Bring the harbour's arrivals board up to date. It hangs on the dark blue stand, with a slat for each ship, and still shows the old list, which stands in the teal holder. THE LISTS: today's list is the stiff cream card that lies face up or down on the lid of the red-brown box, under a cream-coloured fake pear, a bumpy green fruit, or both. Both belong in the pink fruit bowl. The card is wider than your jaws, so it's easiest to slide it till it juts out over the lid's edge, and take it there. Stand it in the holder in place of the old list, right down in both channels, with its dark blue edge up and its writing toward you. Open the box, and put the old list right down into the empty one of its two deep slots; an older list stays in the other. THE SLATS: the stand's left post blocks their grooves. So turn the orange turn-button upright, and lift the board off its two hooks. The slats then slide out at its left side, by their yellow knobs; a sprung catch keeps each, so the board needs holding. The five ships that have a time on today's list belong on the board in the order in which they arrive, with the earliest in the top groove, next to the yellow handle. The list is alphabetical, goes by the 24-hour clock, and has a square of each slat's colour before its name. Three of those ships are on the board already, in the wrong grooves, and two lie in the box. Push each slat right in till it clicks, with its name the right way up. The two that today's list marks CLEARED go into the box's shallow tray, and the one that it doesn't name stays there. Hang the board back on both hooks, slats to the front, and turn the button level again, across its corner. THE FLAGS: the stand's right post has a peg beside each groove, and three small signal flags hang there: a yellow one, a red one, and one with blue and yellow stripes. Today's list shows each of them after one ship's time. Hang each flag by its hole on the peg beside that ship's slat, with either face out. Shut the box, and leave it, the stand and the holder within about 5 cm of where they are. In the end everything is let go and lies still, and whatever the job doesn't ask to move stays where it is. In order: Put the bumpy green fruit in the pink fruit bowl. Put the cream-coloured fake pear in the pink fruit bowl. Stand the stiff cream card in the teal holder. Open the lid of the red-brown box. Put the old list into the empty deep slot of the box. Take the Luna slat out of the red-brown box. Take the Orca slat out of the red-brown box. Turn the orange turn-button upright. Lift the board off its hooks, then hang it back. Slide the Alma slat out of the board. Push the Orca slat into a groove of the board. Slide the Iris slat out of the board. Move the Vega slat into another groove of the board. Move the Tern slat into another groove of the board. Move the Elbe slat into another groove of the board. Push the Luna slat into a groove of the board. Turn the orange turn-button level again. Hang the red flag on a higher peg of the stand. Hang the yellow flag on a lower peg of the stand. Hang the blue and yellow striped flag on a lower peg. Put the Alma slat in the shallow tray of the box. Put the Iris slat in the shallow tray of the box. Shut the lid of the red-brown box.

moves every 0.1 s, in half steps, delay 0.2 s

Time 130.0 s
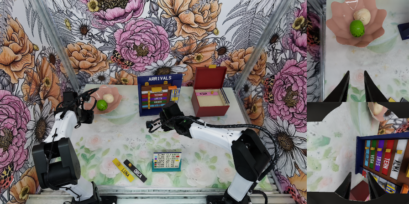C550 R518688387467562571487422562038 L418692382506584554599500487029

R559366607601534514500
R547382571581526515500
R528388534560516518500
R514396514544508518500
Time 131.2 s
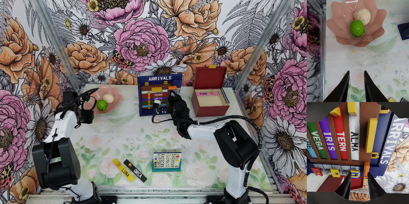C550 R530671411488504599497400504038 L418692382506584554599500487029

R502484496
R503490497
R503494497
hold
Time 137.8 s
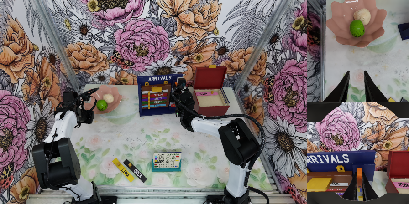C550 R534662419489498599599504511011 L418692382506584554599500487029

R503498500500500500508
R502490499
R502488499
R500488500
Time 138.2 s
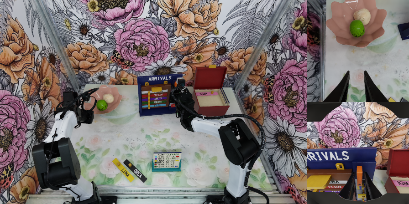C550 R534664419489501599599503511024 L418692382506584554599500487029

R500488487504500499500
R498488476
R500490460505500496500
R500488450506500495500
R495490451514494480538
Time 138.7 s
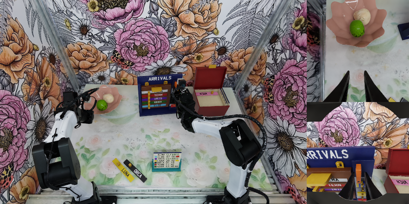C550 R535665417489501599599502511024 L418692382506584554599500487029

R496492459522490468538
R488494476537480448521
R475496489547472434500
R466492497555464422500
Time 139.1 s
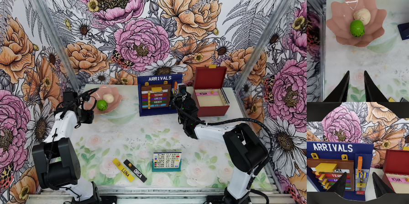C550 R535665409485498599599493515061 L418692382506584554599500487029

R464504504557464415500
R459520501556462411500
R452522496557460410500
R451524495556458408500
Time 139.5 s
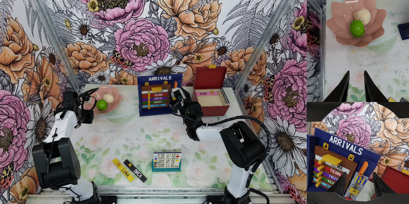C550 R533663409466484593587456524061 L418692382506584554599500487029

R451524495557456410500
R449522496557456410500
R449522499557456410500
R452534499551460415500
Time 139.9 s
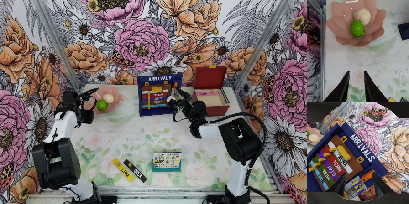C550 R529665409441482579555420523061 L418692382506584554599500487029

R456546501544462418500
R466554503531472434500
R474554504520478449500
R483552504508486467500
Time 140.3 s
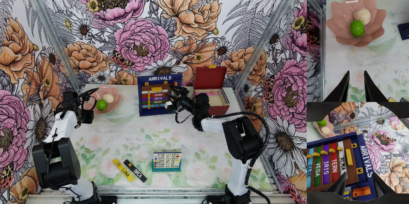C550 R525662409422488562518402504061 L418692382506584554599500487029

R489544509502492480500
R493534511500496487500
R496526514499498493500
R497524515498500494500
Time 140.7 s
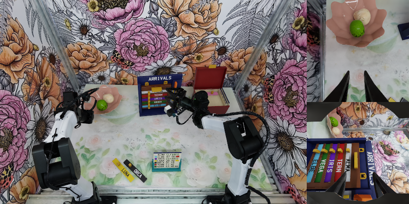C550 R522665408417496555503400498061 L418692382506584554599500487029

R499522517
R500522516
R501518510
R501510504
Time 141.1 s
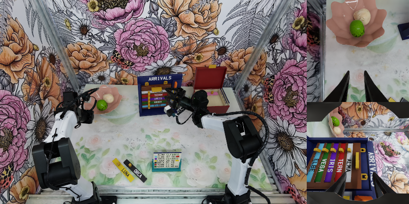C550 R522666409416498554501400497061 L418692382506584554599500487029

hold
hold
hold
R488496505
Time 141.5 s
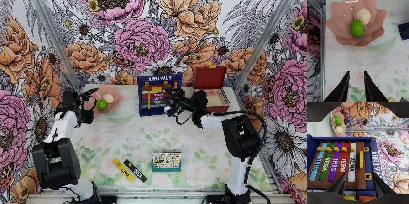C550 R522668410416500555499400499061 L418692382506584554599500487029

R478498508
R466498516501498502500
R460504521
R456506519
R462506517
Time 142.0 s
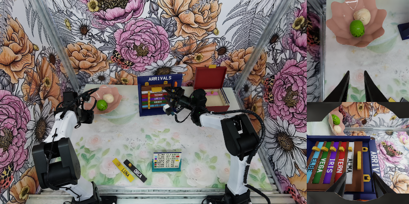C550 R521667412416499555500400497061 L418692382506584554599500487029

R471502512
R476502512
R479502510
R479504510
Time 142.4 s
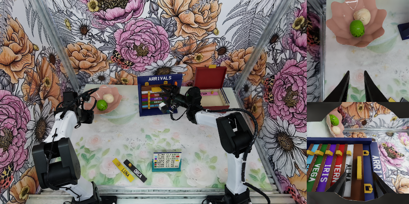C550 R515667415415498553500400497061 L418692382506584554599500487029

R483506504
R487506503
R490506501
R492506499
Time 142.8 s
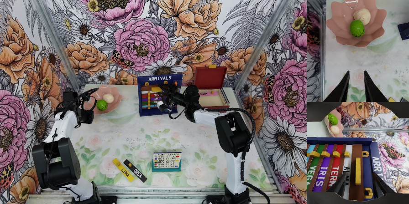C550 R513666416416498554500400497061 L418692382506584554599500487029

R492506499
R492506499
R493506498
R496504498
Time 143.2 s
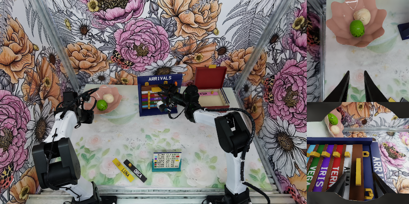C550 R513667416416499554500400498061 L418692382506584554599500487029

hold
hold
hold
R500500500500500503460
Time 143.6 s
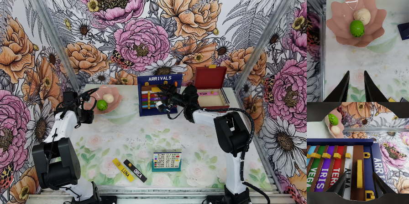C550 R512667416416499554500400498061 L418692382506584554599500487029

R500500500500500503460
R500500500500500503460
R502498499501500502477
R502498499501500502490
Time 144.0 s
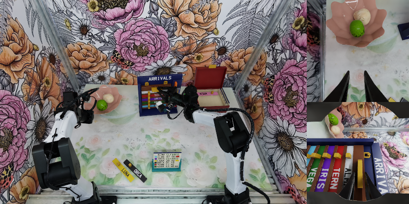C550 R512667416416499554500400498023 L418692382506584554599500487029

R502500499502500499491
R502500499502500499491
R500496497
R500492497
R502490496
R502486496
R500482494
R500478494
R502476493
R502472493
R502472493
R502472493
R502472493
R502472493
R502472493
R502472493
R502472493
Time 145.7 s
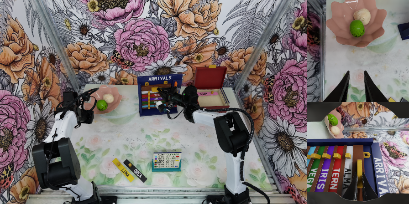C550 R512667416416499554501400499010 L418692382506584554599500487029

R500474494
R499476496507500502491
R499476496508498504491
R499478498508498504491
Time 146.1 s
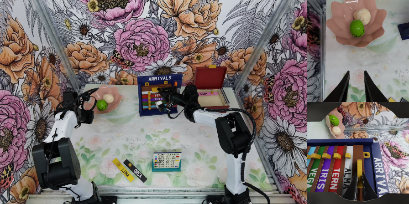C550 R512667416416502555499400502010 L418692382506584554599500487029

R499478498508498504491
R499478498508498504491
R499478498508500504491
R499478498508500504491
R499478498508500504491
R499480498508500504491
R499480498505500503491
R499484498
R502492499
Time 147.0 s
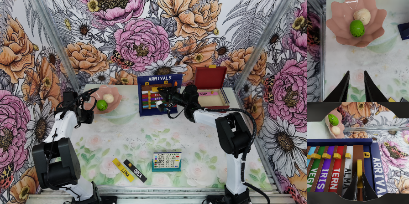C550 R512666416416500555500400500010 L418692382506584554599500487029

R502492499
R502492499
R502492499
R502492499
R502492499
R500492500
R500492500
R500494500
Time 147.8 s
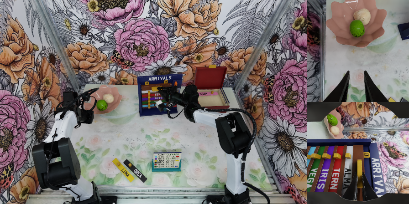C550 R512665416416500555500400500010 L418692382506584554599500487029

R500494500
R500494500
R500494500
R500494500
R500494494
R501494489
R501494483
R503496479
R502496477
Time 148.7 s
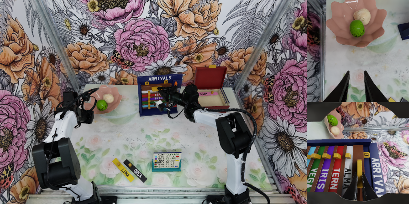C550 R512665415416500555500400501010 L418692382506584554599500487029

R502498477
R503522485
R504554489490500495491
R502576493485502492491
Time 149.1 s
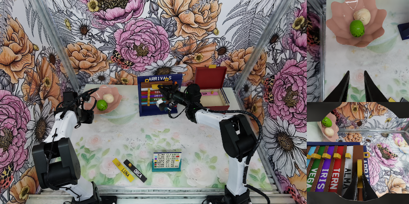C550 R512656411416493554504400493010 L418692382506584554599500487029

R501578492482502491491
R500570494482502491491
R502560499486502493491
R503556503486502493491
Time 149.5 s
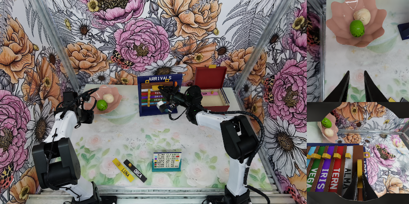C550 R512657409416493553504400493010 L418692382506584554599500487029

R501560504486502493491
R501562504485502492491
R501562504485502492491
R501558504486502493491
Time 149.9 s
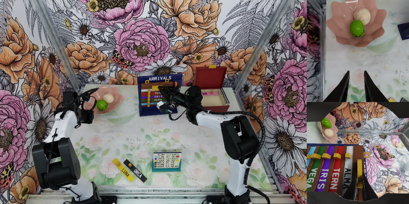C550 R512657409416493553504400492010 L418692382506584554599500487029

R501550507488502495491
R501540507489502496491
R499534508492502496491
R499530508492502496491
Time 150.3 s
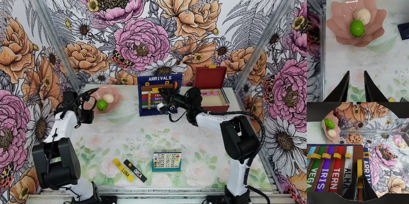C550 R513660408416495553502400495010 L418692382506584554599500487029

R500528506493502498491
R500520506
R500510503
hold
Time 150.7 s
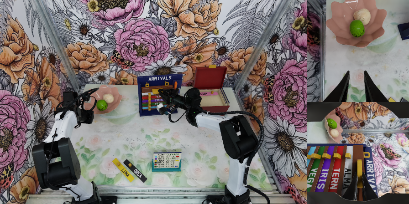C550 R513663409416498554501400498010 L418692382506584554599500487029

R499494498
R499492498
R499492498
R499494498
R499494498
R499494498
R499494498
R500494500
R500494500
R500494500
R502492480
R505490462
R498490426490500501491
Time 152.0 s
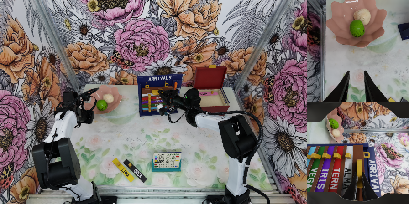C550 R513665409416499555500400499010 L418692382506584554599500487029

R490474398480502501491
R460466413456504503491
R435476442431508506491
R422510479409514504491
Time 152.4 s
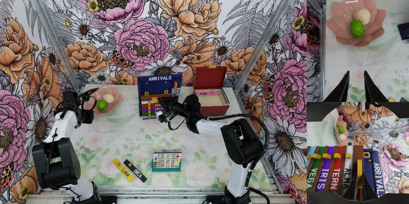C550 R511668398416506554499400508010 L418692382506584554599500487029

R420546502391518498491
R424576509383520495491
R424612509377518491491
R426646500370516489491
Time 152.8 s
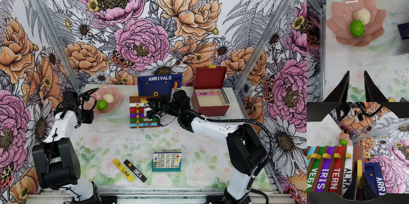C550 R496663393416520551504409542010 L418692382506584554599500487029

R426660490369516488491
R425658480372514491491
R424648473374512494491
R439624465390508497491
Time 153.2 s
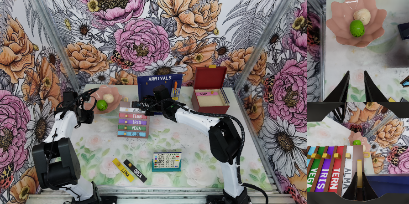C550 R481680396421547540507443582010 L418692382506584554599500487029

R456606461405506497491
R479586457428502498491
R491570458446500498491
R496562461463496500491
